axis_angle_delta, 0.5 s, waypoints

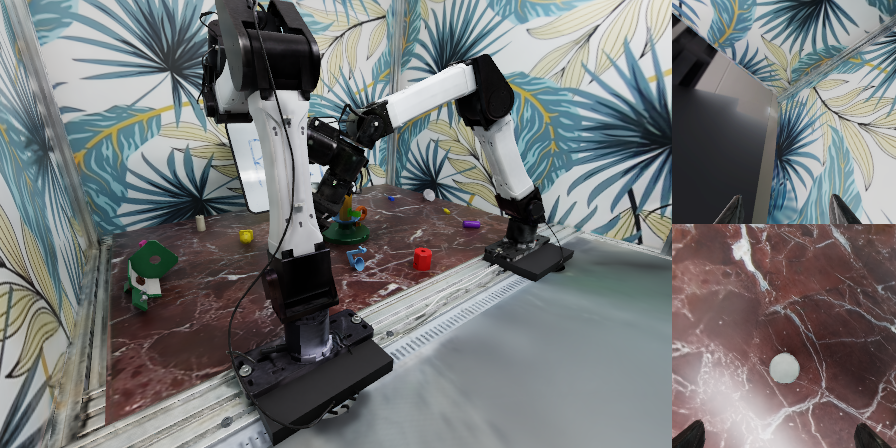R 215 173 103, 33 34 -88, 70 -71 -1, 82. L 400 116 453, 22 -92 31, 67 -8 -73, 46. Camera -301 462 349, 77 -53 -36, -57 -82 0

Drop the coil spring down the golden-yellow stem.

right position: 0.5 0.4 0.6; rotation: 0.35 -0.89 -0.27 1.9; gripper: 8.2
left position: 0.0 0.0 0.0
